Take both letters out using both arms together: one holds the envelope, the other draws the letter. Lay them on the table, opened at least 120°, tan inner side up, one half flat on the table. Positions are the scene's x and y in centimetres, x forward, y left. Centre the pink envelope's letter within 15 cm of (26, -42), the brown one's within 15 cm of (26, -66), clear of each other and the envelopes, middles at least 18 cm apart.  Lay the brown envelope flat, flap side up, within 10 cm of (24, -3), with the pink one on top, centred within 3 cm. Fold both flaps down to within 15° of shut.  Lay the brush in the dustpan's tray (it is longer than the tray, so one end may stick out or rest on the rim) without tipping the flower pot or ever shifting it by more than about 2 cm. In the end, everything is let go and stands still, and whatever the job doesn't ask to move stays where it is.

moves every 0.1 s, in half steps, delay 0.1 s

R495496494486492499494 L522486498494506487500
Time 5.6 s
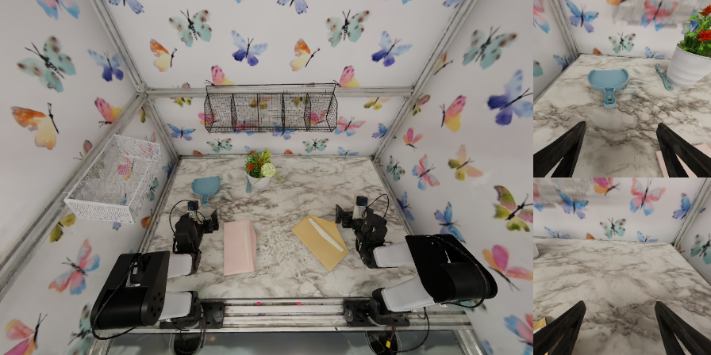C551 R589679361498529596600499503089 L437680355499535594600497503089

R489492491472484498494 L542474494490514472500
R483482489462476495491 L557456496485518460500
R481480487458472494493 L568448500484522453500
R478506477445470494490 L574462495476524450500
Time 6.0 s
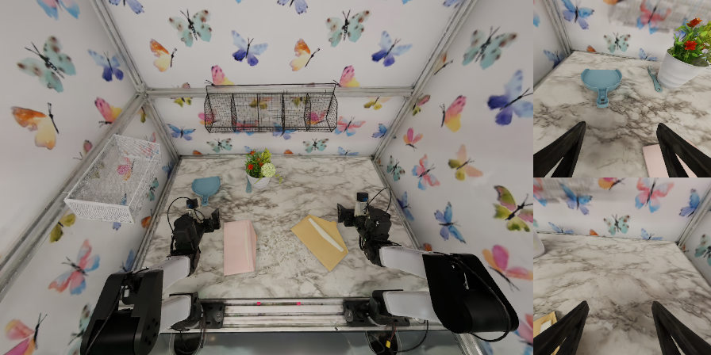C551 R588674361493536593600499508080 L441674355506537593599486499089

R475526464437468493494 L575474487472526448500
R474526459437468493491 L578474484469526448500
R475514458440468493494 L579464486473526447500
R477506457444468495491 L581456487476526447500
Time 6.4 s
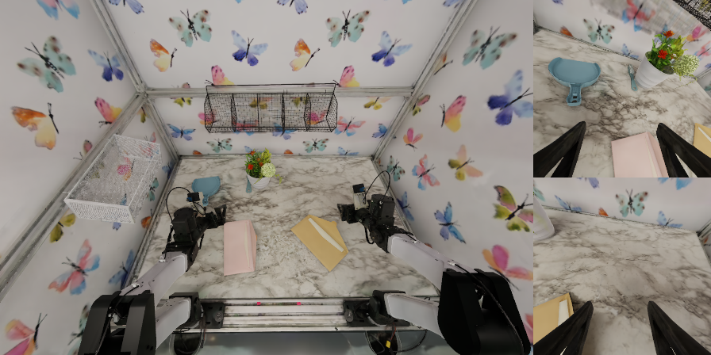C551 R585674360483558579598499522069 L451669354526543587592463491089

R478504458444468495494 L579452486478526446500
R478514456441468495490 L579448486479526447500
R477520451439468496493 L581442487479526447500
R478520448441468498500 L581440487482526447500
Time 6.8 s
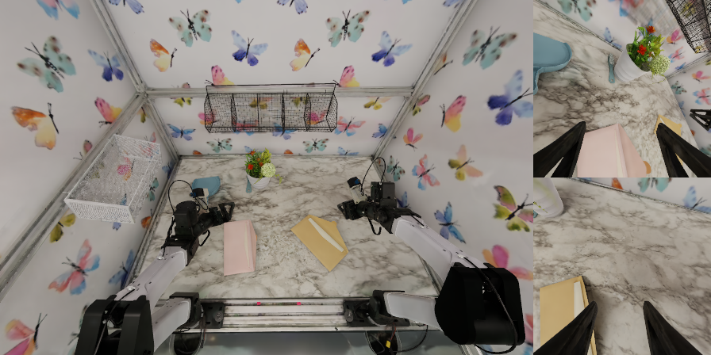C551 R582672358476576560594502535057 L462665352545544578579440488089

R475516448442468496500 L581442487482524447500
R473516449445468497500 L581446487479524447500
R475516448445468497500 L582446489481524446500
R471516446443468498500 L581436494485524448500
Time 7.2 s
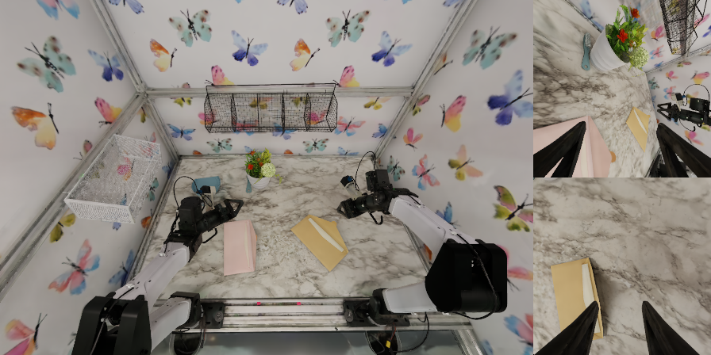C551 R580675354472590533588510546055 L475660349565538566558419490089

R471516446443468498500 L581430494489524447500
R471516446445468499500 L581426494491524445500
R474516444443468498500 L581424494492524444500
R475514442443468498500 L581424494492524444500
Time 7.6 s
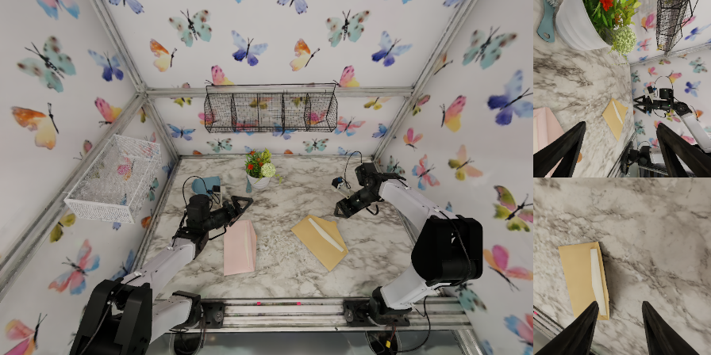C551 R577678352471595510582519554055 L485656348577529556539408494089

R476510444443468498500 L580426493491524445500
R485504448456476498500 L573428491492522447500
R493496454470484499500 L563432491494518453500
R499490462480492498500 L552436493498516457500
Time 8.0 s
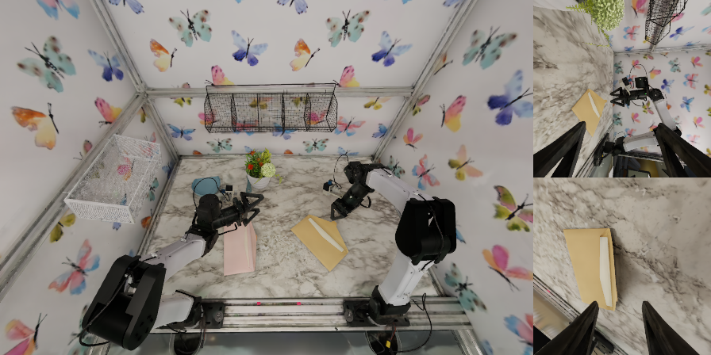C551 R574681349473595487575530558055 L497651347588514546515401501089

R500488472486494499500 L533446493503510469500
R498490478490496501500 L526452494502510475500
R497490481492496499500 L523454494503508476500
R497492484493496501500 L525464495502508480500
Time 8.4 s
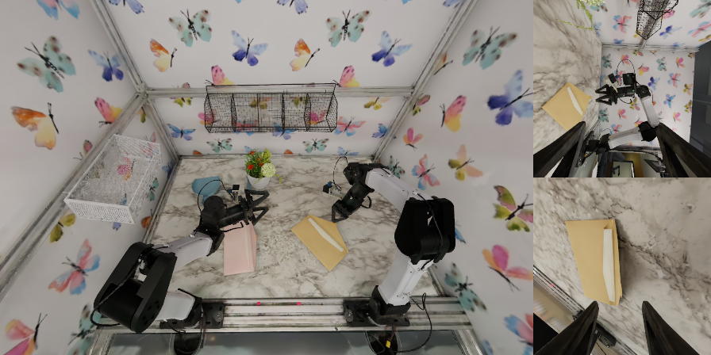C551 R574680346473595482575532558055 L503647346591503542501400504089

R498494488494498500500 L525468495503508482500
R499498493 L522466498503506482500
L520466499504506483500
L520466499504506483500
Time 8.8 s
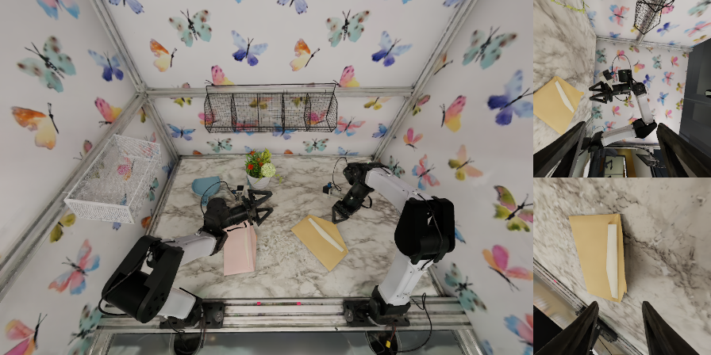C551 R574679344474594479574533559055 L507645345593497538494401508089

L516466500506504485500
L510468502507502489500
L507468505508500491500
L504470507509500492500
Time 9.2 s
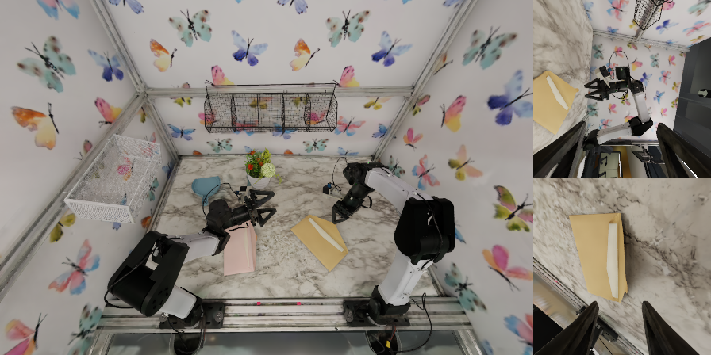C551 R574679344474594479574533559055 L508645344593494536490401510089

L504472507509500495500
L504474507509500495500
L504480505507500496500
L501488502
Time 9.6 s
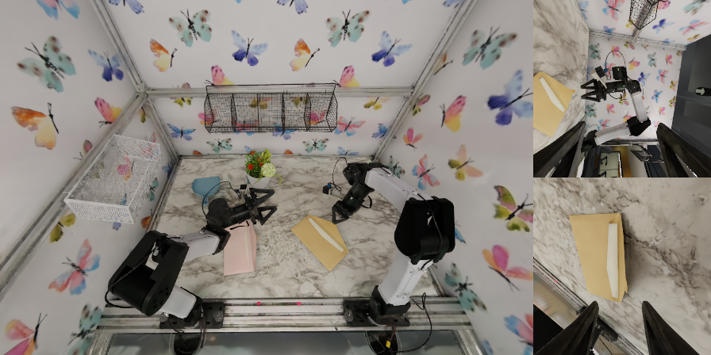C551 R574679344474594479574533559055 L508641345593491536488401507089

hold
hold
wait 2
R497524497502504512500
R492546494501508523500
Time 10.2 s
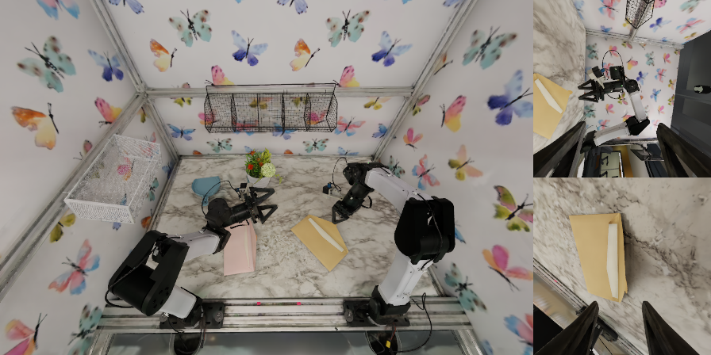C551 R574679344474594480574533559055 L508641345593490536487401506089

R487562488501512533492
R486556493506512535492
R485540504510510531495
R482528510511506522500
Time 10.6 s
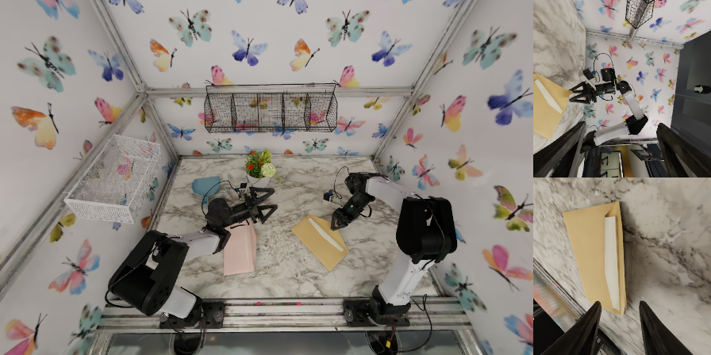C551 R573689340463590479573542554048 L508641345593490536487401506089

R482520510509502516500
R487514506506502510460
R491508502503500510460
R494502500502502509472
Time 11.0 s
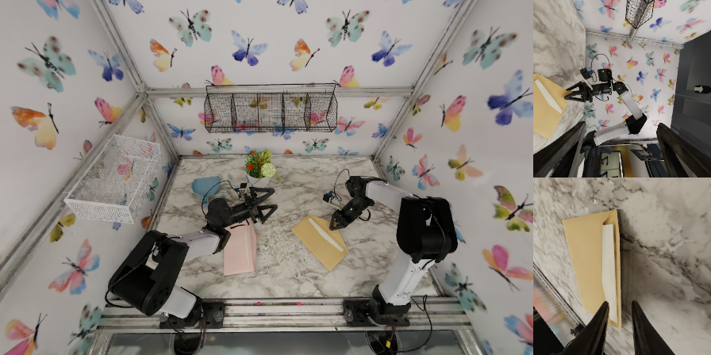C551 R572692342458589483572544554017 L508641345593490536487401506089

R494500500501502507493
R495500497
R497502497
R497502497
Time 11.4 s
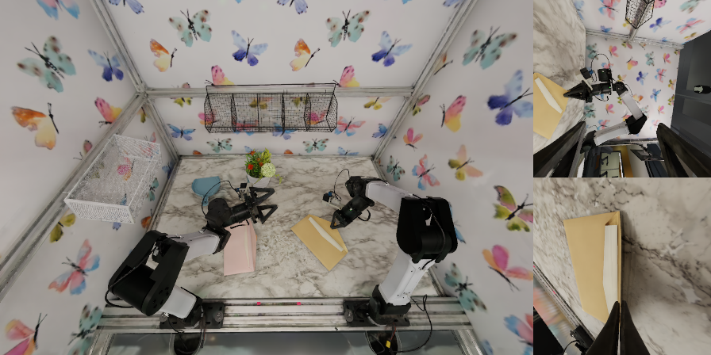C551 R571692342457589483571545554000 L508641345593490536487401506089

R504484502
R512468508
R512468508
R511470509
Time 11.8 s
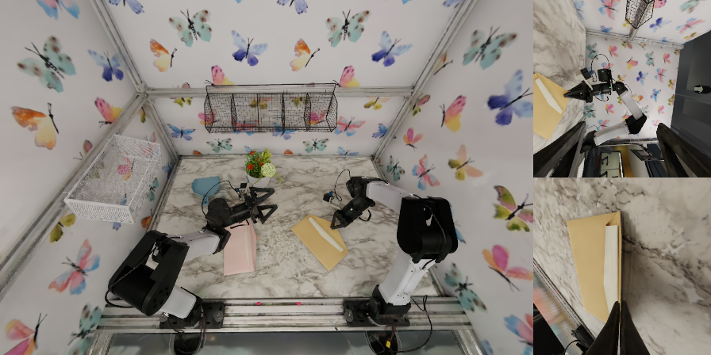C551 R571691342456588483571546554000 L508641345593490536487401506089

R505480503
R503484500
R503484500
R503484503
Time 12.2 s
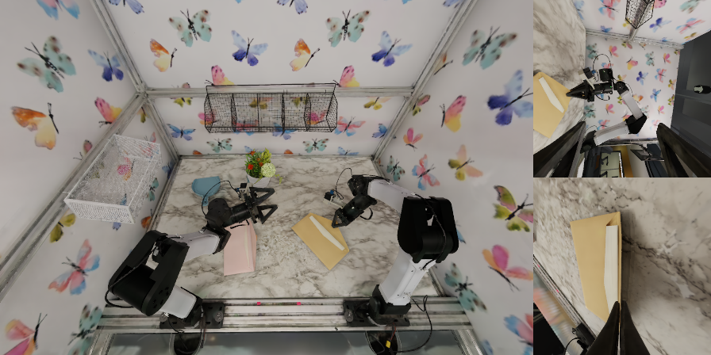C551 R572690342455588483571546554000 L508641345593490536487401506089

R503486503
R503490503
R501494502
R500496500
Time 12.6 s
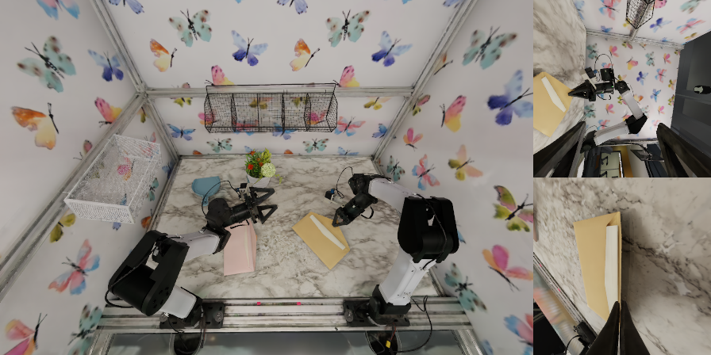C551 R572689343455588483571546554000 L508641345593491536488401506089

hold
hold
hold
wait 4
R493460501499508511500
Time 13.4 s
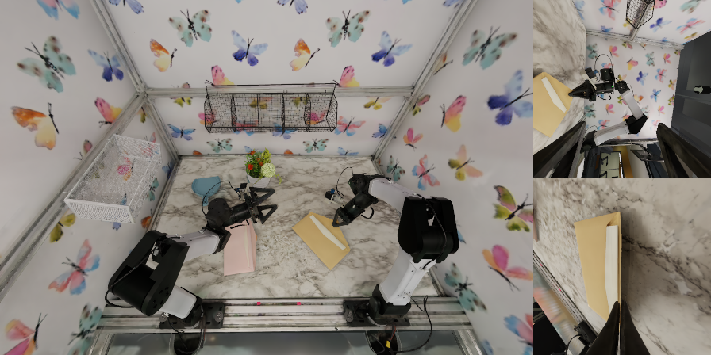C551 R572689343455588482570547553000 L508641345593491536488401506089

R486424502498516520500
R480392501495524528500
R476376497493530532500
R470382489488532536500
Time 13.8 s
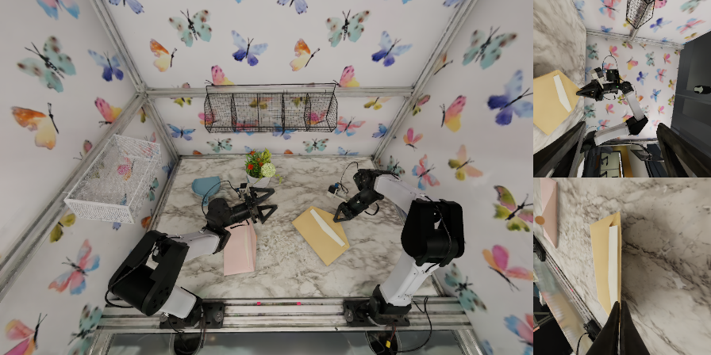C551 R571678345447584487570552550000 L508641345593491536488401506089

R466390481484532537500
R465402477481532540500
R465408480481534540500
R464416478482536541500
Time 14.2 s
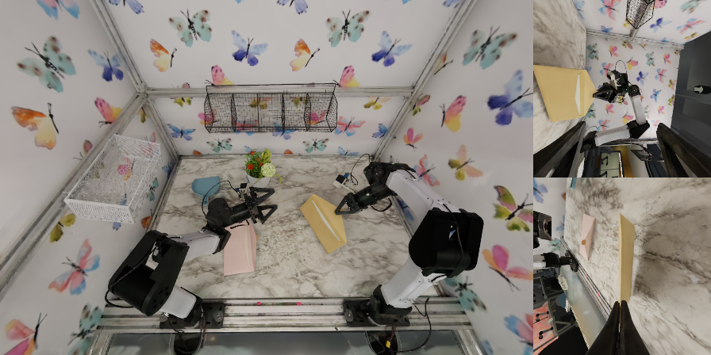C551 R567662343432573494566565538000 L508641345593491536488401506089

R462420480484536543500
R459430477485536544500
R459440477483536545500
R459444482483538545500
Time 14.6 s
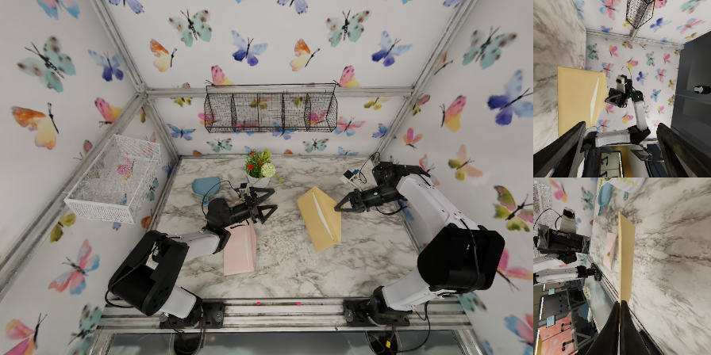C551 R562649339419559503558578525000 L508641345593491536488401506089

R463444490486538546500
R462442495488538544500
R462440495490536545500
R463438500490536545500
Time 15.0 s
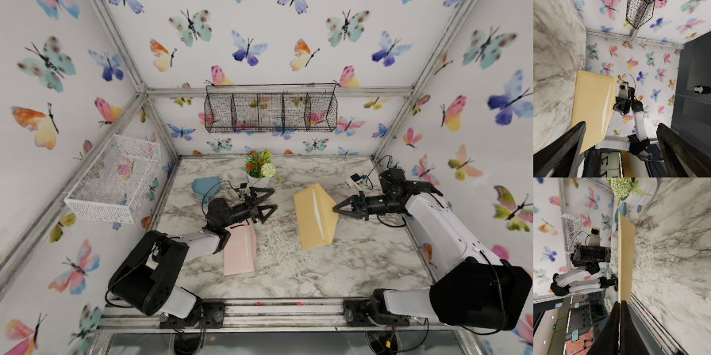C551 R557641334411543516544589509000 L508641345593491536488401506089

R462436501492534546500
R461432507492534546500
R464428510493534545500
R475440521497526534500
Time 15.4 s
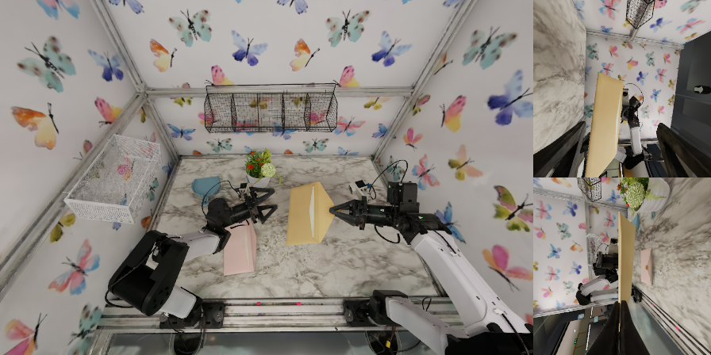C551 R551634330408525530526597498000 L508641345593491536488401506089

R490454529500520521500
R501474536502514512500
R500492528502510506500
R501500523504508502500
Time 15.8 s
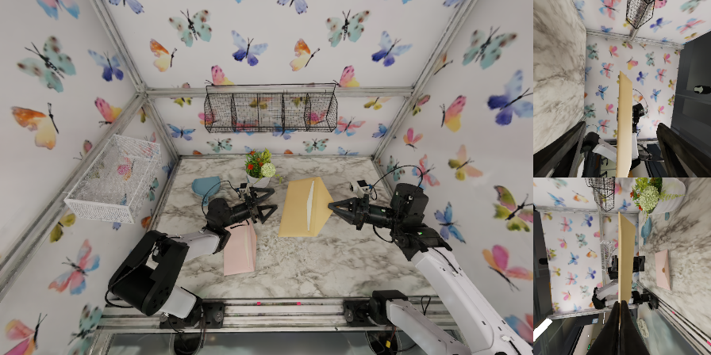C551 R549627330408516536515599494000 L508641345593491536488401506089

R501504520504506502500
R501504517504504499500
R499500511506502500500
R500496506507502499500
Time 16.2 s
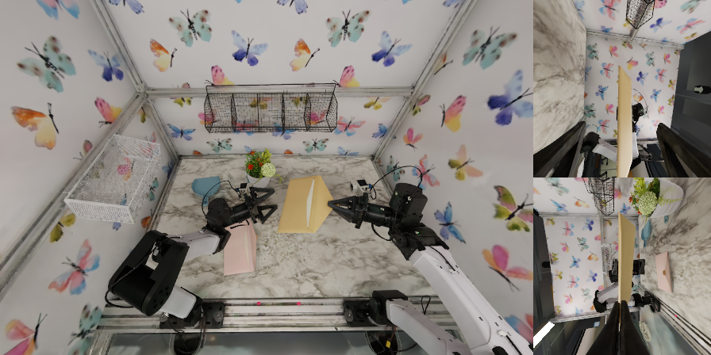C551 R549628332409515538513599493000 L508641345593491536488401506089

R498494501507500499500
hold
hold
hold
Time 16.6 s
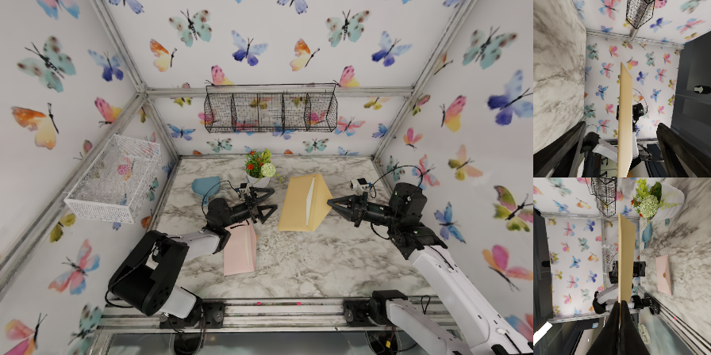C551 R549627333409514539513599495000 L508641345593491536488401506089

hold
R484506503
R468512506
R457518510
R456522519
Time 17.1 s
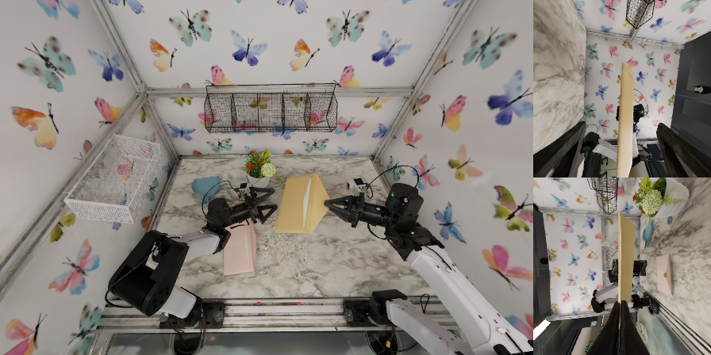C551 R544628332408514536514599497000 L508641345593491536488401506089

R458522528496508501500
R459520529498508501500
R475524523498508501500 L500500500500500500473
R491528521498508501500 L500500500500500500473
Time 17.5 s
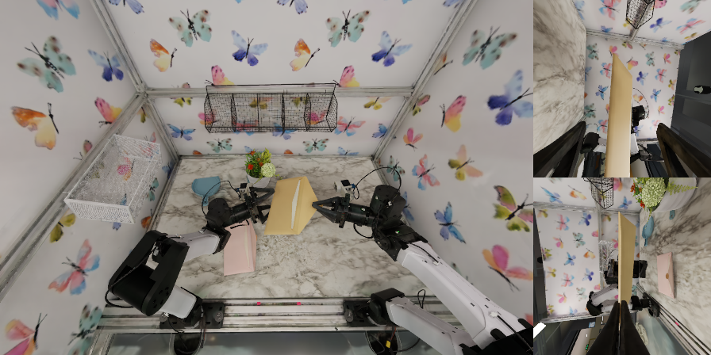C551 R538632334408515536515599496000 L508641345593491536488401506083

R502530514498508501500 L500500500500500500460
R502532512498506501500 L500500500500500500473
R502522509 L500500500500500500460
R501512507 L500500500500500500463
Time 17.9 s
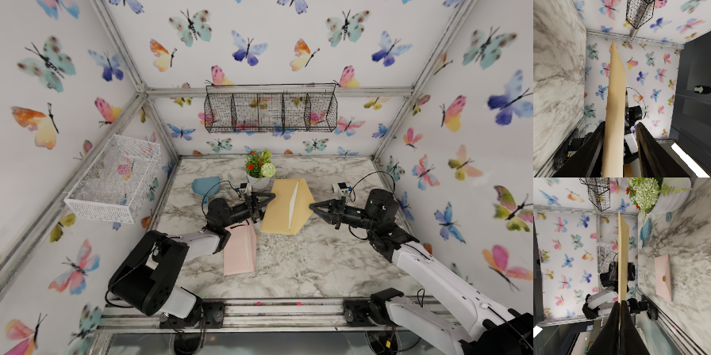C551 R537637335409515538515599496000 L508641345593491536488401506030

R501504507 L500500500500500500476
R500502506 L500502500500500500495
R500500506
R500500506
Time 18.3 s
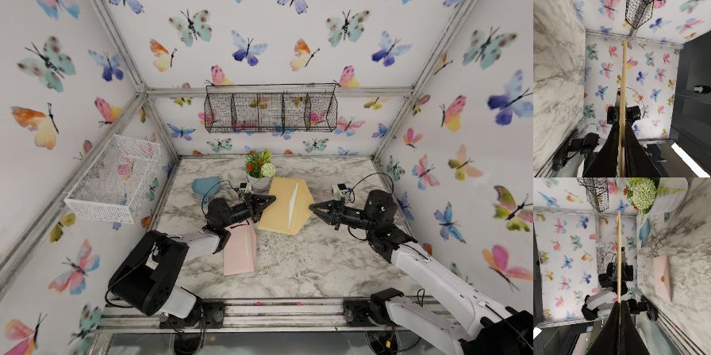C551 R537638335409515538515599495000 L508641345593490536487401506005

R500500506501502502525
R500500506501502502525
R500500503500500500517
R500504500
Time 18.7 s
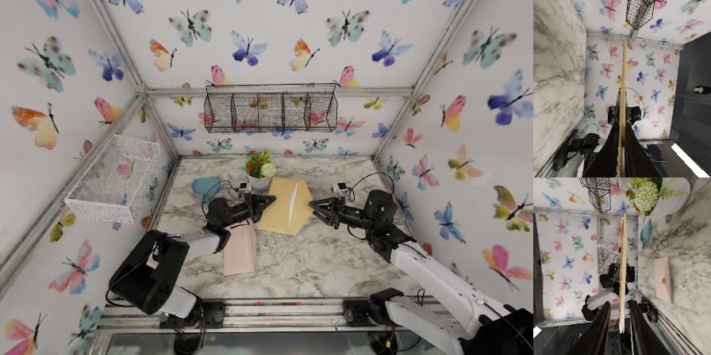C551 R537637336409514539514599497024 L508641345593491536488401506005

R500506497
R500504497
R530500493
R557496486
R555494485
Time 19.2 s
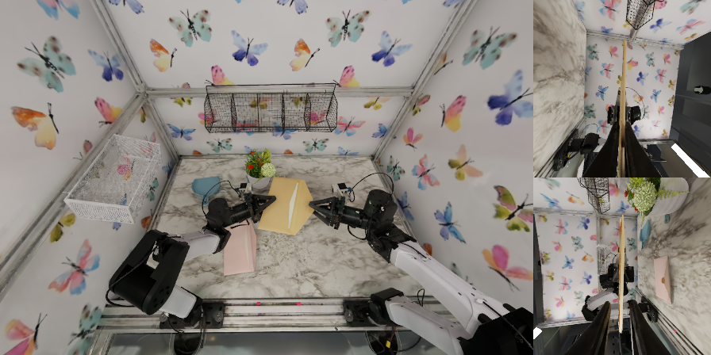C551 R539638336409515539514599495024 L508641345593491536488401506005

R549480474503492500500
R537478469501486502500
R537474472501486502500
R520460478503482500500
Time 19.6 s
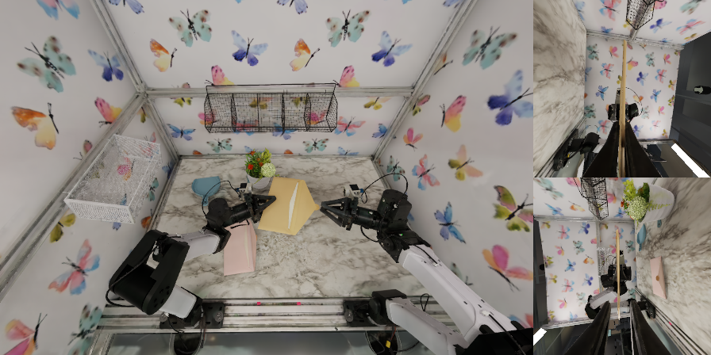C551 R548638335410516541514599492024 L508641345593491536488401506005

R503454479506478500500
R495456481504478502500
R496468485501482502500
R498476488498484501500
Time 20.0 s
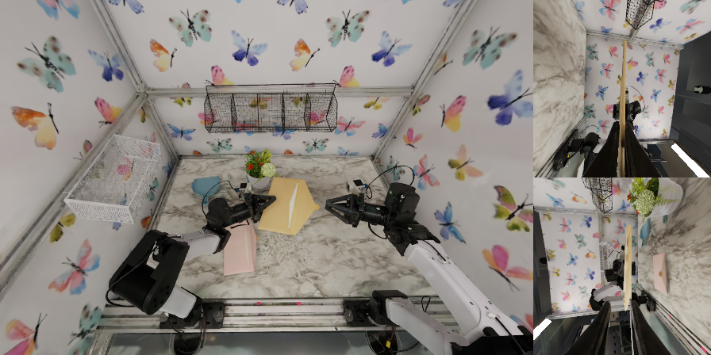C551 R549632334407515534514599495024 L508641345593490536487401506005

R499474490500486500500
R499470493501486502500
R501472492501488502500
R501480492501490502500
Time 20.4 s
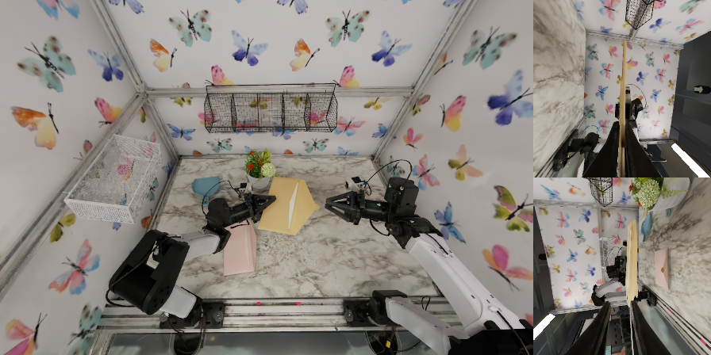C551 R548629334406516529515599494024 L508641345593490536487401506005

R502484490501494502500
R502488493
R503486495
R503486495503496503500
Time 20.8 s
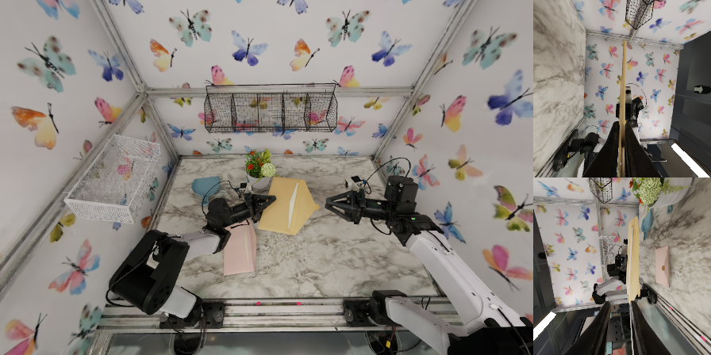C551 R548629333405516527515599494024 L508641345593490536487401506005

R503486495503496503500
R502486496
R500490497
R500494497
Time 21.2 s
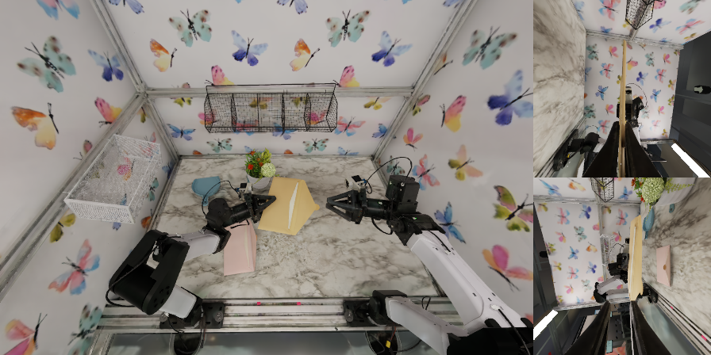C551 R549627333404515526514599495024 L508641345593490536487401506005

hold
hold
hold
hold
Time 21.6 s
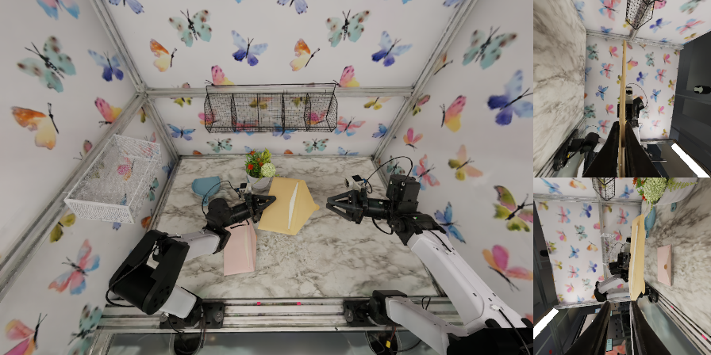C551 R549627332404515525514599495024 L508641345593490536487401506005

R474506506
R447512511
R429526515
R430542522
R446554529497510500500
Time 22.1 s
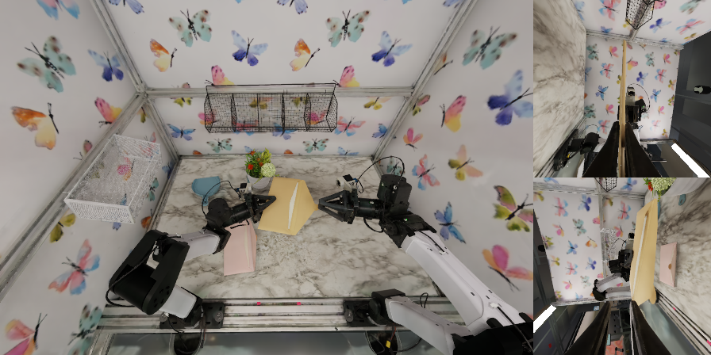C551 R541628332403514521514599497024 L508641345593490536487401506005

R456556532500512500500
R452542530501512502500
R444528529503510500500
R438514529503510500500
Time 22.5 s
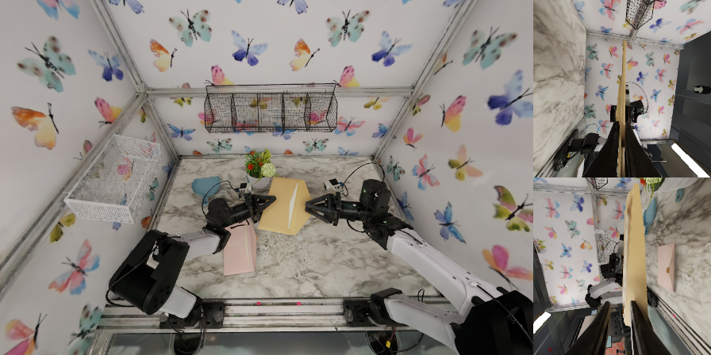C551 R532636334404516522515599495024 L508641345593490536487401506005

R439510530503510500500
R452502530503510503500
R461492528505510503500
R475490521504510505494
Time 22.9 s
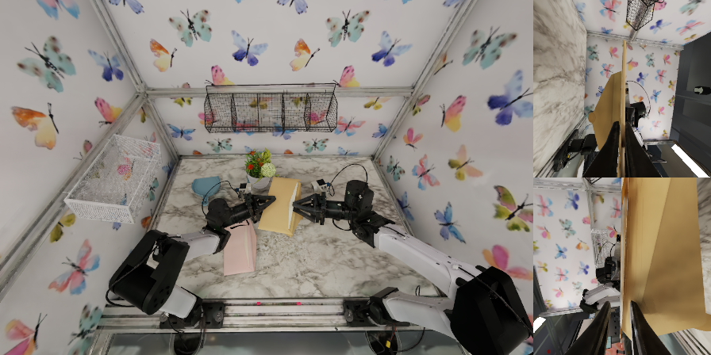C551 R523638337404516522515599495024 L508642345592491537488401506005

R484494516501508502494 L502496499
R492500512498508501489 L502496499
R493498511500506500492 L502496499
R495500509501506502492
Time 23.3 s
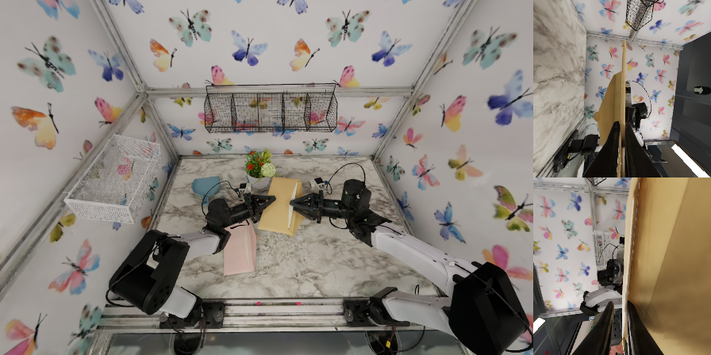C551 R522638337404515522515599495014 L508641346592490537487401505005

R495502509501506502500
R496502508501506502491 L503502497
R495502507503504503494 L503502497
R497500505 L505506496
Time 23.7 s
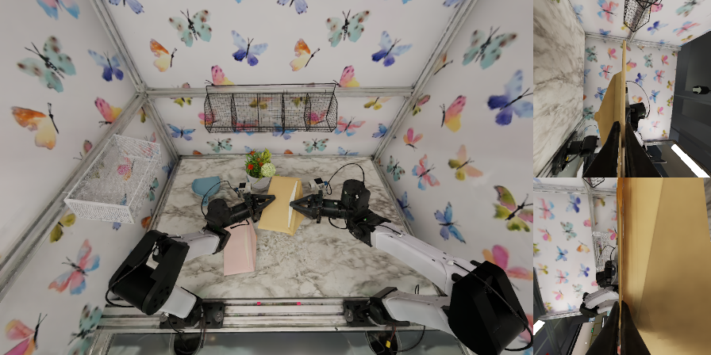C551 R522638338404516523515599494001 L508641346592489538486401505005

R497502505 L505506496
R514500501 L505504496
R530500496 L505504496
R546498490 L505504496
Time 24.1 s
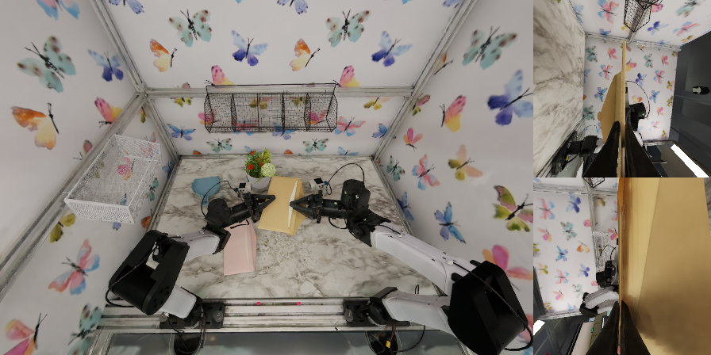C551 R522639338404516523515599494001 L508641346592490537487401505005

R558494485
R569490473 L486500512
R579488470 L474502516
R575492471 L473504515
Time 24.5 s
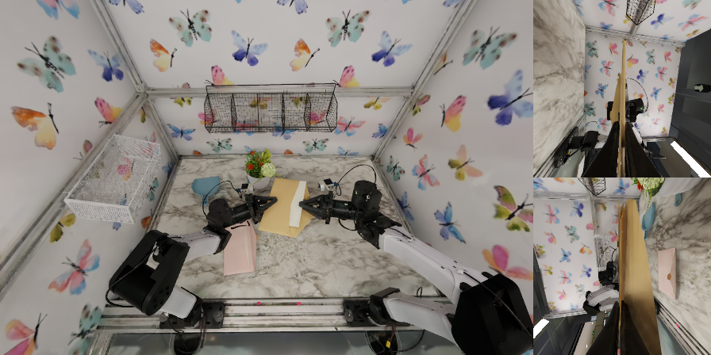C551 R531638337404515525514599493001 L509641344594490534487401506005

R575492468 L469506516
R572498468 L471508512
R570500468 L471510512
R545504473 L478508508
